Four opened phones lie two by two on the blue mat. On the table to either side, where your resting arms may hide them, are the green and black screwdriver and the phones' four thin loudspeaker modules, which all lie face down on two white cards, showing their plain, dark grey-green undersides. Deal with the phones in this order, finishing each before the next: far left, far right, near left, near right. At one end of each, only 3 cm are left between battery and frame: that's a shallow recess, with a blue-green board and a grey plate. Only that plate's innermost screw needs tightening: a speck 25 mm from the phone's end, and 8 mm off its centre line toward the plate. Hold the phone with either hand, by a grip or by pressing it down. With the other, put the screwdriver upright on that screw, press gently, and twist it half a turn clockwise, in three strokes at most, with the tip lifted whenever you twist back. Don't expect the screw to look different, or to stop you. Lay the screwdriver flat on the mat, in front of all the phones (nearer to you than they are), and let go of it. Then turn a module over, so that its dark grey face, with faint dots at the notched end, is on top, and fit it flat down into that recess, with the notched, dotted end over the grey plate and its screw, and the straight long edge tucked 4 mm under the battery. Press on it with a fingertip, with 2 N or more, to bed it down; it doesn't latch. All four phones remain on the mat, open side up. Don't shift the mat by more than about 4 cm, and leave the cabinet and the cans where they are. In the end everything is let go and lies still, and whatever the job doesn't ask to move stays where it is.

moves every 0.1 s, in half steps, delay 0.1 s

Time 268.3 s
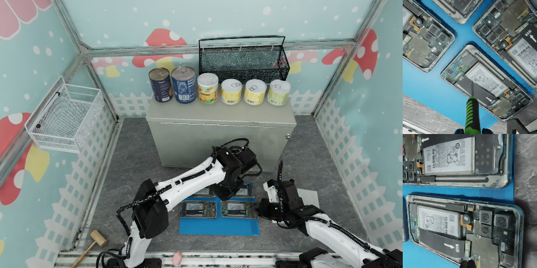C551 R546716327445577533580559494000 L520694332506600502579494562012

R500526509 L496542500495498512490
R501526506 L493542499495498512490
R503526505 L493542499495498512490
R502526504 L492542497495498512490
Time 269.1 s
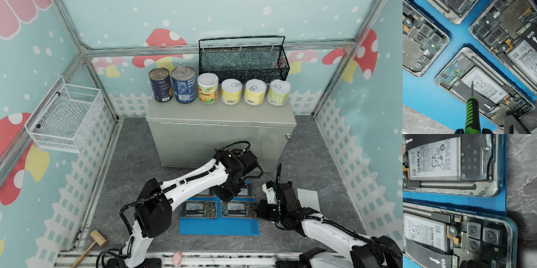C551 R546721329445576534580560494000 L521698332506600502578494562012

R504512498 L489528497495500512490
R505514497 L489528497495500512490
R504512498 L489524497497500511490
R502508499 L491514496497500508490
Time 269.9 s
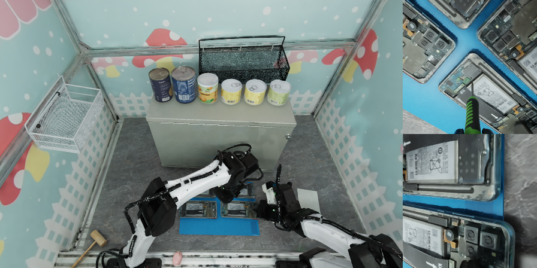C551 R546722329446576536580560495000 L520702332501600500579499562012

R503504496
R503504496
R503504496
R503504496
R503504496
R503504496
R503504496
R503504496
R503504496
R502504495
R502504495
R502504495
R502504495
R500504496 L500504500
R502504495 L500508500
R500504496 L502510499
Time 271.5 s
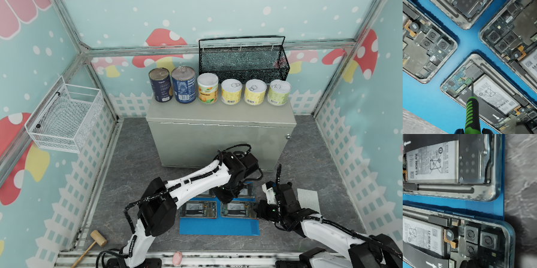C551 R546722329446576536580560495000 L520702332500600500578500562012

R500504496 L504510500
R502504495 L507508501
R500504496 L507510501
R500504496 L504510500
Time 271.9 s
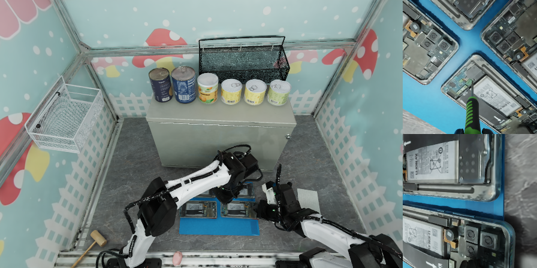C551 R546722329446576536580560495000 L519702332500600500578500562012

R500504496 L504510500
R500504496 L504508500
R500504496 L504506500
R500504496 L504506500
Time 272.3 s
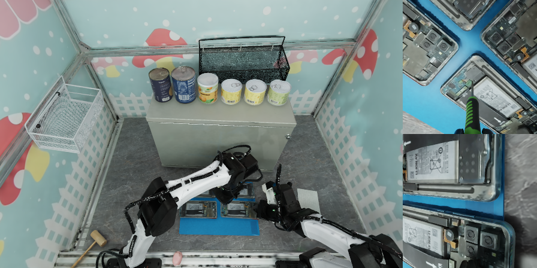C551 R546722329446576536580560495000 L519703332500600500578500562012

R500504496 L504506500
R500504496 L504504500
R500504496 L504504500
R500504496
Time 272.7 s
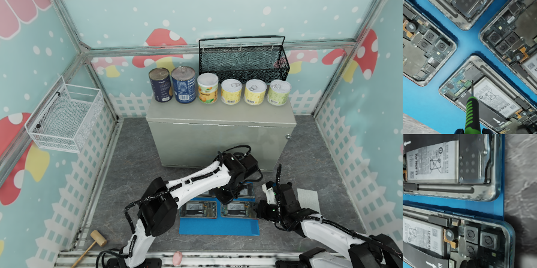C551 R546722329446576536580560495000 L520703332500600500578500562012

R500504496
R500504496
R500504496
R500504496
R500504496 L497506499499500503490
R500504496 L496510497497500504490
R500504496 L496516497496500505490
R500504496 L495522496497500506490
R500504496 L495522496497500506490
R500504496 L495520496497500506490
R500504496 L494520497497538506490
R500504496 L495520498497576506490
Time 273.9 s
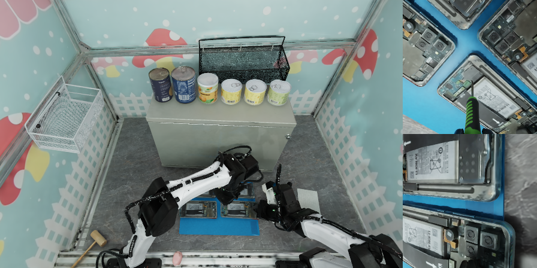C551 R546722329446576536580560495000 L520704332500600500579500561012

R500504496 L494520497497610506490
R500504496 L494520497497626506490
R500504496 L494520497497636506490
R502504495 L494520497497640506490
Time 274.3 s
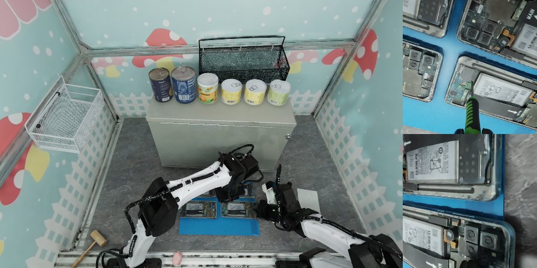C551 R546722329446576536580560495000 L520704331500600500598500520012

R500504496 L494522497497642506490
R500504496 L494520497497642506490
R500504496 L494520497497644506490
R502504495 L494520497497644506490
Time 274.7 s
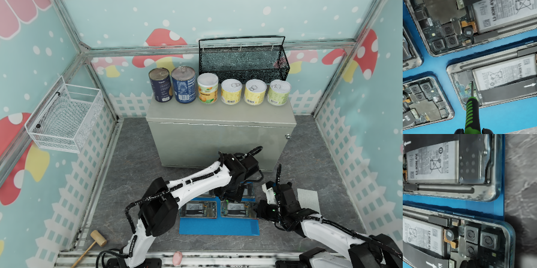C551 R546722329446576536580560495000 L520704331500600500590500456012

R502504495 L494522497497644506490
R502504495 L494520497497644506490
R502504495 L494520497497644506490
R502504495 L494520497497644506490
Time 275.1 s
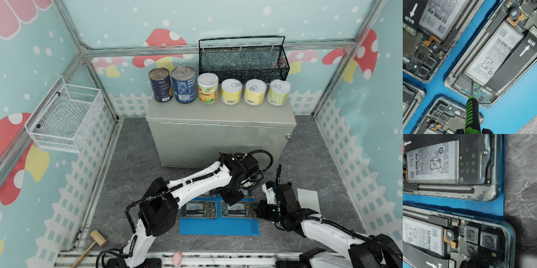C551 R546722329446576536580560496000 L520704331500600500543500410012

R502504495 L494520497497644506490
R502504495 L492522497497644506490
R502504495 L493520499497644506490
R502504495 L493520499497644506490
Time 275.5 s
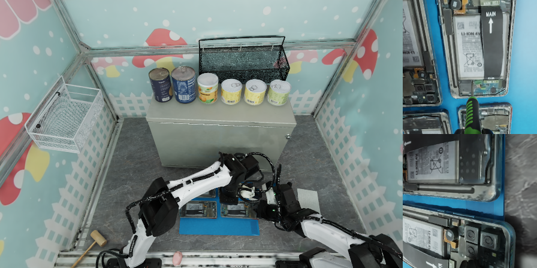C551 R546722329446576536580560496000 L519704331500600501478501402012

R502504495 L493520499497644506490
R502504495 L493520499497644506490
R502504495 L493520499497606506490
R502504495 L493520499496568505490
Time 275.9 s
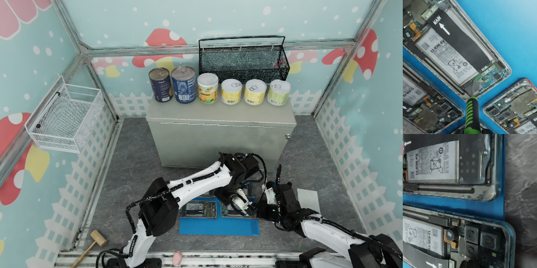C551 R546722329446576536580560496000 L519704331500600501423501436012

R502504495 L493522499496536505490
R502504495 L493520499496520505490
R502504495 L492520497497512506490
R502504495 L495520498496508505490
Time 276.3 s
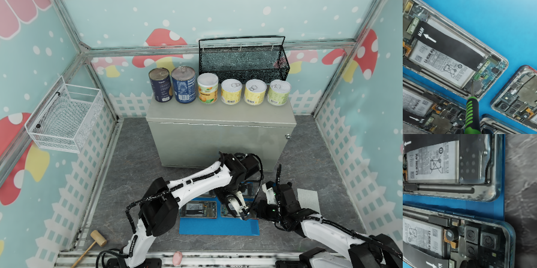C551 R546722329446576536580560496000 L519704332500600501412500453012

R502504495 L493520499496506505490
R502504495 L493520499496504505490
R502504495 L495520498496504505490
R502504495 L494520497496502505490
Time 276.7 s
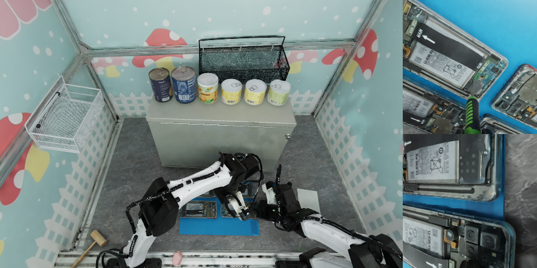C551 R546722329446576536580560496000 L519704332500600501411500454012

R502488495497500499509 L494490497500502500509
R502474495 L494460497503502496500
R501464497 L494440497505502493500
R497446504 L493414495506498486500
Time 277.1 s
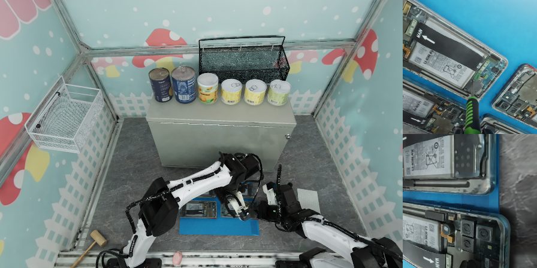C551 R547722327447578535581558494000 L518704332500600501411500455013

R491428514 L494390494507494478500
R487418523511496503500 L499388489504482469500
R487420523513494502500 L501400484497470465500
R489432517515490499500 L502430474488460464500
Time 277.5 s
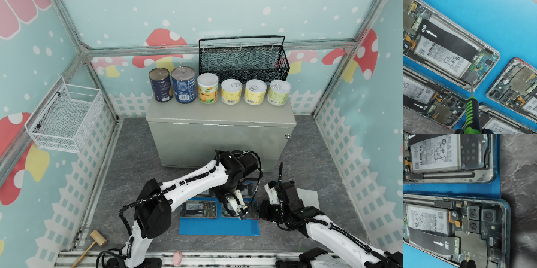C551 R548716326449580533583556493000 L517696330504600502412504452013

R490440515519488497500 L502458470481456465500
R489444517522486495500 L506470469480454463500
R488442520524484494500 L516466471482454457500
R488440524527484495500 L523458474485454454500
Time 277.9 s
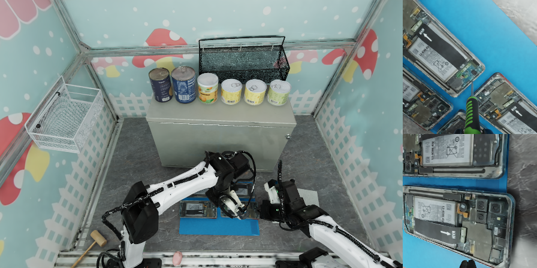C551 R548713325452581532586552499000 L513696325511599495424505435013

R487438527527484495500 L526454477485454451500
R487438527528484494500 L527456479484454452500
R486438525528486494500 L528456481484454452500
R486438525529486496500 L531456481484454452500
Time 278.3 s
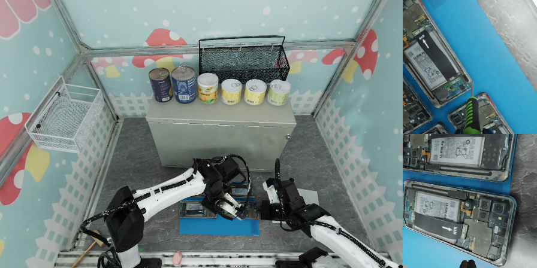C551 R548710325455583534589545509000 L512697320524597492441508420013

R489438526528486497500 L531454481484454452500
R489436526528486497500 L532452483485454451500
R486436525528484497500 L533452485485454451500
R485436524529484496500 L535450484485454451500
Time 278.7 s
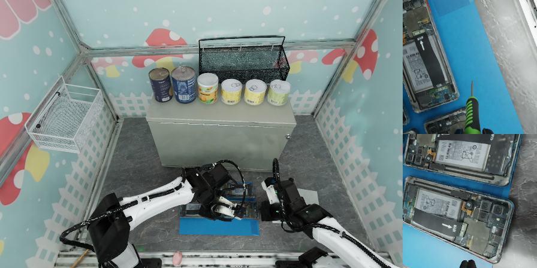C551 R549708325458583536591538518000 L511699315537593491462506408013

R486436525529484496500 L538448482485456449500
R486434525529486496500 L537452485485456449500
R486434525528486497500 L540456486486456448500
R485432524528486497500 L541476492492468455500
